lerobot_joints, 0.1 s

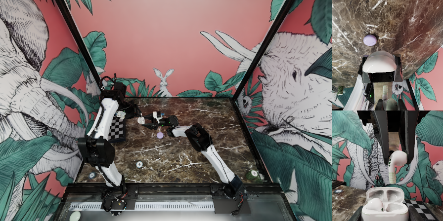R joints 40 153 103 82 -56 19, 370 193 173, -16 94 29, 98 12 15, 49. L joints -2 101 106 -78 28 -102, 370 208 247, 23 -49 -84, 97 13 19, 16. Camera -126 53 887, 63 -1 -77, 0 -100 0
{"right_j1.pos": 39.8, "right_j2.pos": 153.2, "right_j3.pos": 103.1, "right_j4.pos": 81.9, "right_j5.pos": -56.0, "right_j6.pos": 18.5, "right_grip.pos": 53, "left_j1.pos": -1.6, "left_j2.pos": 100.7, "left_j3.pos": 105.7, "left_j4.pos": -77.9, "left_j5.pos": 28.3, "left_j6.pos": -102.1, "left_grip.pos": 17}

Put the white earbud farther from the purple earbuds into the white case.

{"right_j1.pos": 39.8, "right_j2.pos": 153.2, "right_j3.pos": 103.1, "right_j4.pos": 81.9, "right_j5.pos": -56.0, "right_j6.pos": 18.5, "right_grip.pos": 41, "left_j1.pos": -0.7, "left_j2.pos": 102.5, "left_j3.pos": 105.6, "left_j4.pos": -78.5, "left_j5.pos": 28.6, "left_j6.pos": -100.9, "left_grip.pos": 14}
